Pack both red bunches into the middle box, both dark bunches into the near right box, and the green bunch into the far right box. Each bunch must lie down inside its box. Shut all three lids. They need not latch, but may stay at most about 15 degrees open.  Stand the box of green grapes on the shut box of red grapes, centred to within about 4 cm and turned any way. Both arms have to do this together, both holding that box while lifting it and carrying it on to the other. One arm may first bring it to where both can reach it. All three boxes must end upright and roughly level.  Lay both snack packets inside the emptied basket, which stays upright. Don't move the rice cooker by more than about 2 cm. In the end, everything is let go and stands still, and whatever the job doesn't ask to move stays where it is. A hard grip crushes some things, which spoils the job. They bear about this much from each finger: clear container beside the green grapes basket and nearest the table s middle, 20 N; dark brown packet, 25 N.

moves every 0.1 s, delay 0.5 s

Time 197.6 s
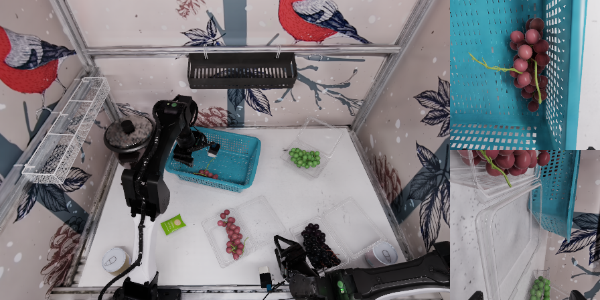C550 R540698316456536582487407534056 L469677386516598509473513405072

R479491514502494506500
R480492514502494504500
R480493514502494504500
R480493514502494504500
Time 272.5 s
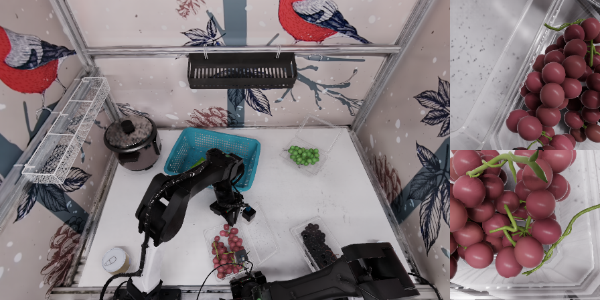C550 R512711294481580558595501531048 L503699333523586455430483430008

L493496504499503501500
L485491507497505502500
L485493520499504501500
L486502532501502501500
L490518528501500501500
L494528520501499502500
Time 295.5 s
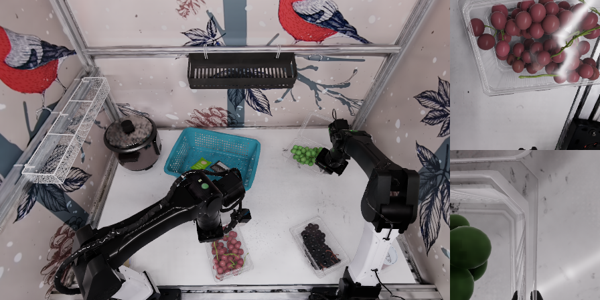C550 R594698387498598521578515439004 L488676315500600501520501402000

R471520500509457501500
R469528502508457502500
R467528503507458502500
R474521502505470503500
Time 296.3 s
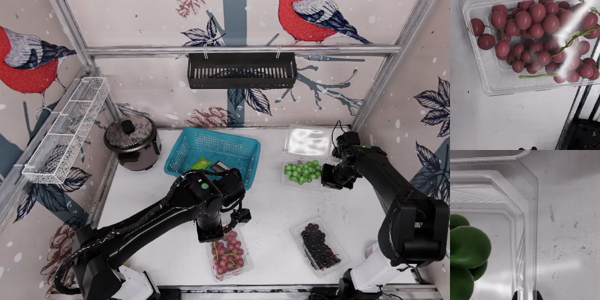C550 R589694367489597521597516480004 L488676315500600501520501402000

R491503505502496504500
R491503504502497504500
R491503504501497504500
R492503503501498503500
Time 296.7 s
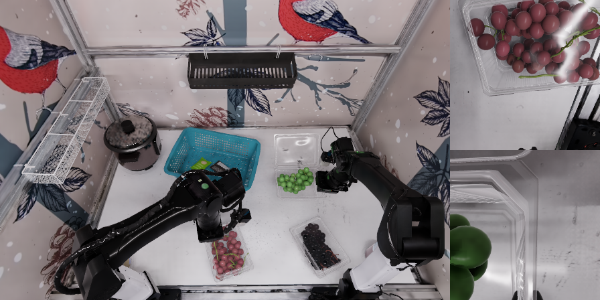C550 R585699365486597519599515498004 L488676315500600501520501402000

R493502502501498503500
R496501501
hold
hold
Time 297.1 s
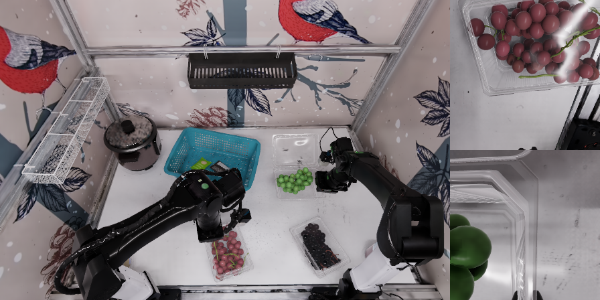C550 R585699366485597520599516500004 L488676315500600501520501402000

hold
hold
hold
hold
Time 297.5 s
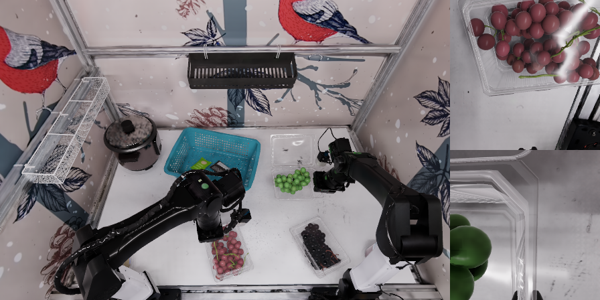C550 R583700366482596520598518502004 L488676315500600501520501402000

R501505506503501499500 L514500510501489494506
R501511512506501499500 L529501520503479489506
R502521512505501499500 L544502534504467484508
R502527510504501499500 L553503543504459481507
R502528507 L556503549505455480508
R502526504501501499500 L555503552505453480506
R502520501499501499500 L554502552505453480508
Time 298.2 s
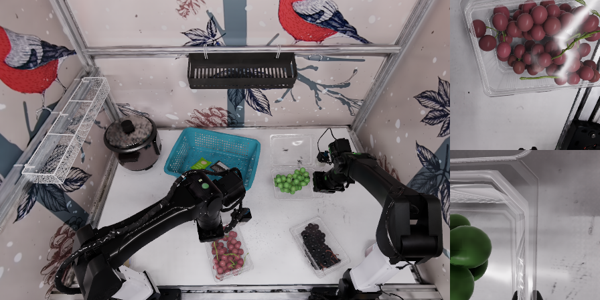C550 R583701367481596521598519502004 L489676316501600502523502403001

R502518498498501499500 L553502553506452480505
R502512498 L552501553506452480508
R502507498 L551502553506453481505
R502503501 L550502552506454481508
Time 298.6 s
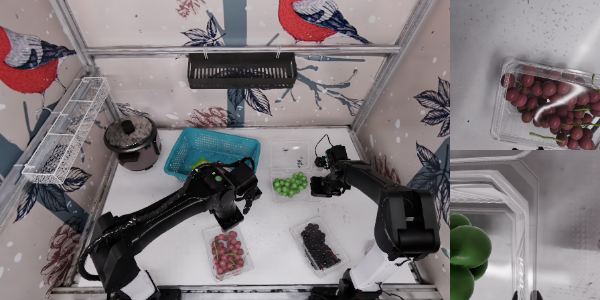C550 R582709367481596522598519503004 L504678328513599509556501417010

R502502502 L550502549506455481505
R502502501 L546503543505459484507
R502502501 L543504540505463486505
R502502501 L534504530503474490505
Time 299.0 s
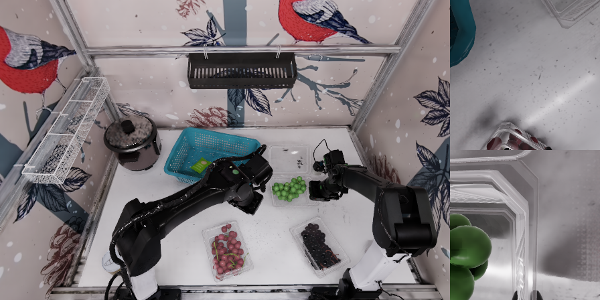C550 R582714366481596520598519502004 L520681343522595521585492448019

R502502501 L527505520502484493500
R502502500 L514503511501491496500
R502502500 L507500506502495498500
R502501500 L501500503501496499500
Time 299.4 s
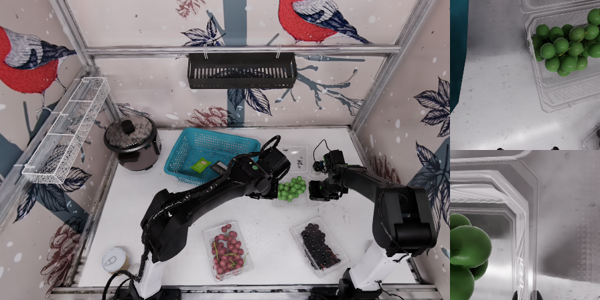C550 R582714366481596521598519502004 L536683357525591534597479485028

R502501500 L501500502
L501500502
L501500502
L501500502
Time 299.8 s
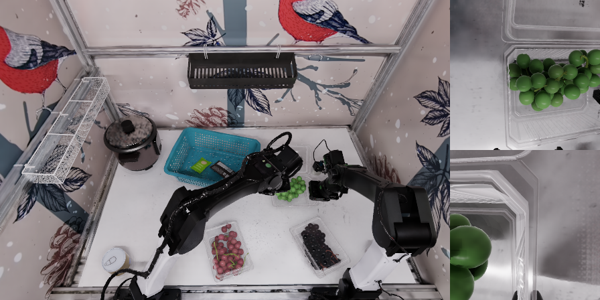C550 R582714366481596521598519502004 L544684363526588539596472500032

L501500502
L501500502
L501501501
hold
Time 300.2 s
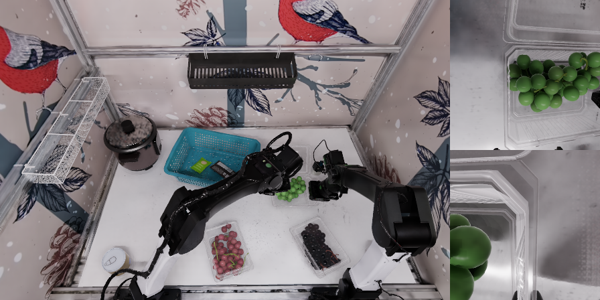C550 R582715366481596520598519502004 L544684364525588540596472502032

hold
hold
hold
hold
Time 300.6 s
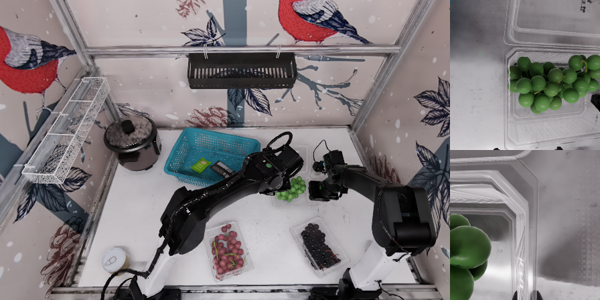C550 R582715366481596520598519502004 L544684364525588541596472503032

L505508505502500498500
L510514509505500495500
L507530509504500496500
L502542507502500498500
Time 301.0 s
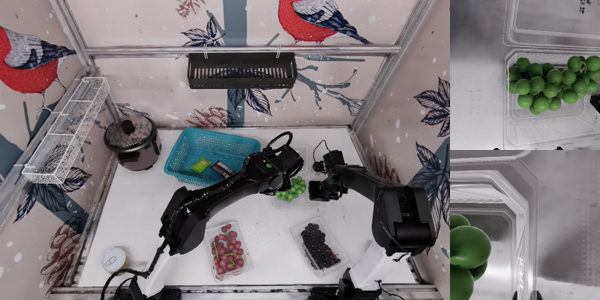C550 R582715366481596520598519502004 L544684364525588541596471503032

L500542506
L499539506501499499500
L501534506500499500500
L503531506
L503528505500500501500
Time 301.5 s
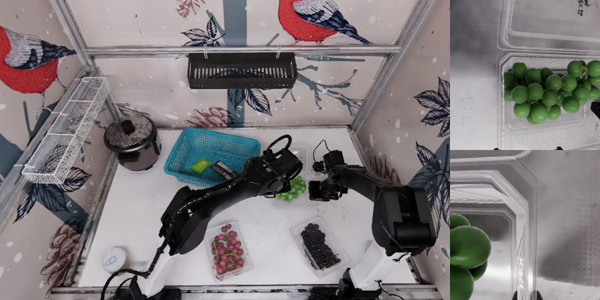C550 R582715366481596520598519502004 L546690365527586543595469502032

L501527502499500502500
L498520500
L495513498498500503500
L494508498498500502494
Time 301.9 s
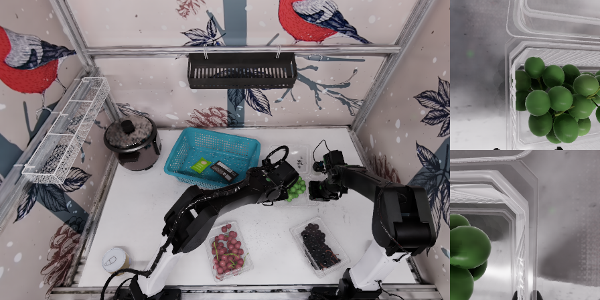C550 R582715366481596520598519502004 L546702366526586543595470502032

L494507498498500502494
L494507498498500502488
L494507498498500502488
L495507498498500502488
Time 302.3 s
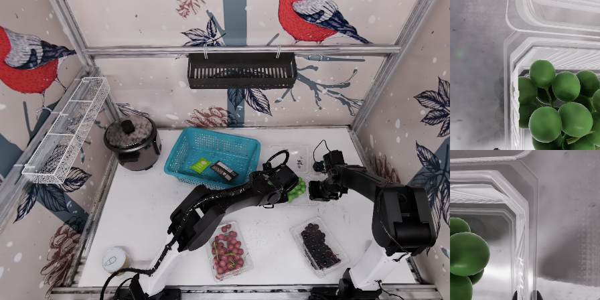C550 R582715366481596520598519502004 L547709367526587543596470502032

L497506497498500500491
L499506497498501500492
L500504497498501499494
L501502498498501499495
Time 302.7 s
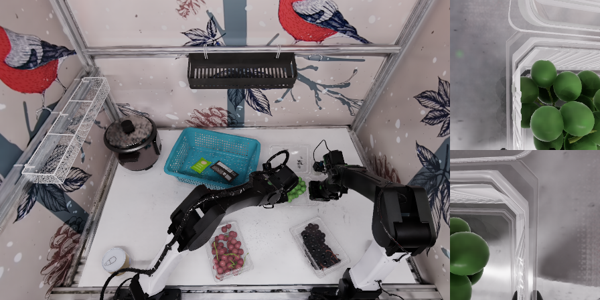C550 R583715366481596520598519502004 L547709367525587543596471503020

L501502498499501499495
L501502498
L501502498499501499504
L501502497
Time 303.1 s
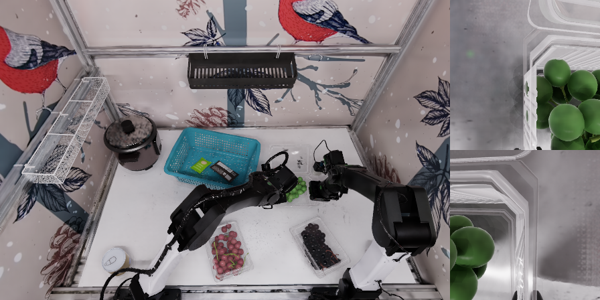C550 R583715366482596520598518501004 L546710367523587543596473503006

L501502498
L501502497
L501502497
L501502497
L501502498
L500502498
R498491492496499501500 L495495494496500502500
R498482484492499501500 L490488490494500505500
R498468484492499501500 L489474489494500506500
R497457486494500502500 L487462490495500507500
R497448489497500502500 L486451494498500507500
R496443491 L484446495500500507500
R494442492500502504500 L484442495501500505500
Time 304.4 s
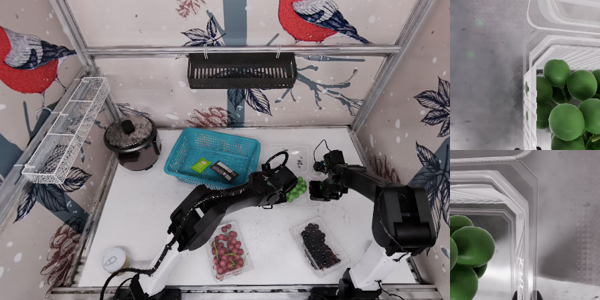C550 R583714366483597519598517501004 L546710367524588542596472503005

R493442492501503504500 L485441495502500505500
R486447488502505503500 L483441493504501502500
R478451485503508503500 L481441491506502498500
R465464478505509504500 L468453481506502498500
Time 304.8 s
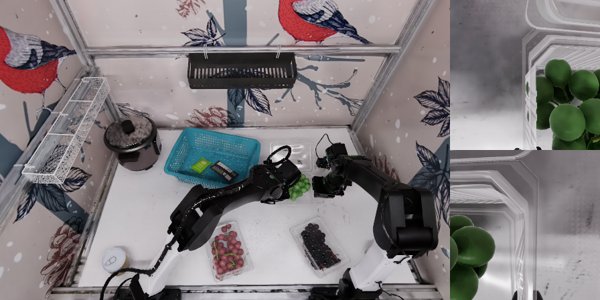C550 R585705364485598513599515500004 L547702365524590537596472504005

R456473476507510505500 L461462474507503497500
R452484470506511505500 L455473468506503498500
R453490467505512505500 L454480467504503499500
R455493467504513505500 L454483466503503499500
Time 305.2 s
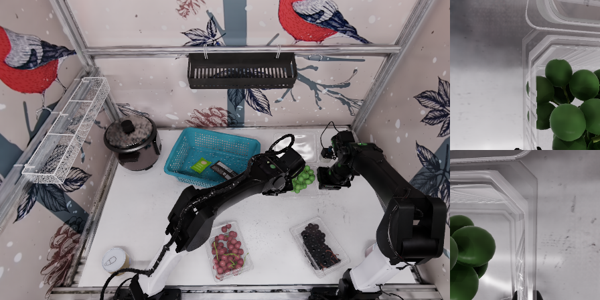C550 R584690363487598514599514499004 L546688365525589538596471503005

R456493467504513505500 L454485465503503500500
R456493467505513504500 L452487463502503500500
R457493468505513504500 L450489462501503501500
R458494468505513504500 L449491461501503502500
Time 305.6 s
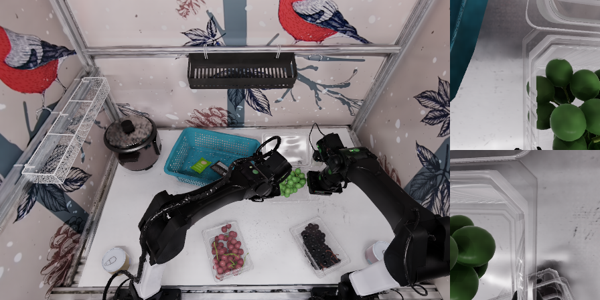C550 R571684353488598517599513497004 L533682355526588539596471501005

R459494469505513504500 L448493460500503503500
R460495468504513504500 L447494459500502504500
R460494468504513503500 L446495459499502504500
R460495469504512503500 L445496459499502504500
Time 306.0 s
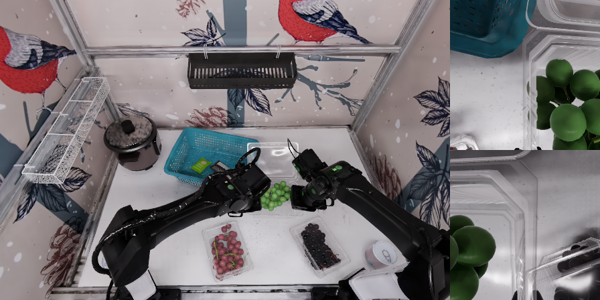C550 R555684340487598518599514494004 L518682343527589538596472497005

R458495471504511503500 L444497459499502504500
R456495474504509504500 L449497463501502503500
R453495476504508506500 L453497468502501501500
R462503484504505506500 L470502480504501498500
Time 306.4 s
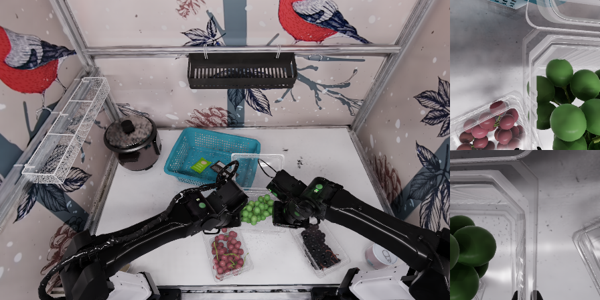C550 R540684327487597519598515491004 L503681331527589537596473495005

R469511491503503507500 L485506491506501496500
R480517499503502506500 L497511500506500496500
R486521502502501506500 L502514504505500496500
R488522503502501505500 L503515505505500497500
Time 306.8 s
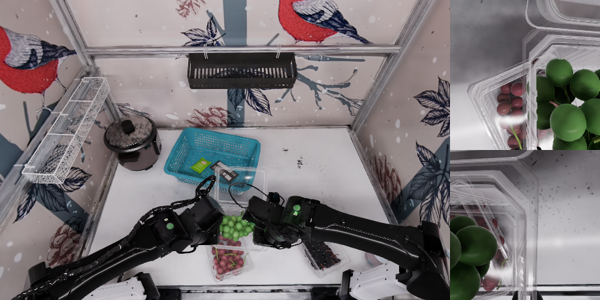C550 R525684314486597520598517489004 L488681319528589536596472493005

R489522503502501505500 L502514504505500497500
R491518502502501504500 L500511503504500499500
R494514502501501503500 L498508502504500500500
R497508500 L496503501502500501500
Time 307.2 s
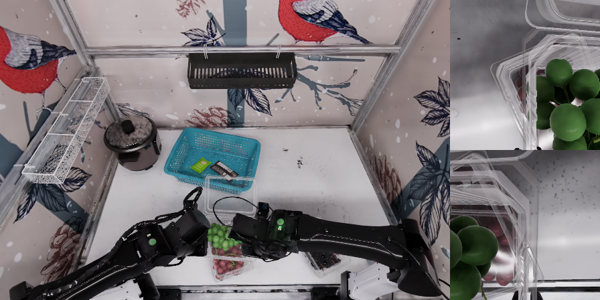C550 R519688309486597521598517489004 L482686314530588536595471492005

R499508498499500501500 L495503498
R499506497498500501531 L495502498500500501530
R499505497498500501531 L496501497500500501530
R499505497498500500519 L496500499501500501519
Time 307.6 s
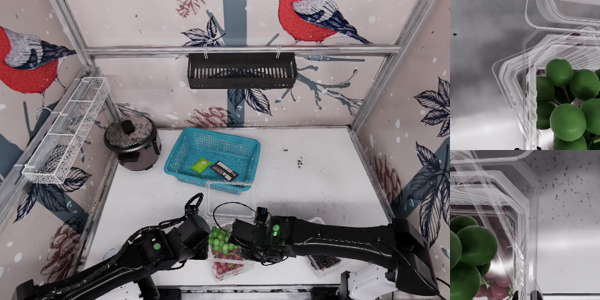C550 R519695310486596523598517489004 L482693314530588537595471492005

R502506496 L496496501
R507507495497501497500 L493498499501499502500
R511507494497501496500 L490500498500499504500
R515498493497501494500 L486494495499499505500
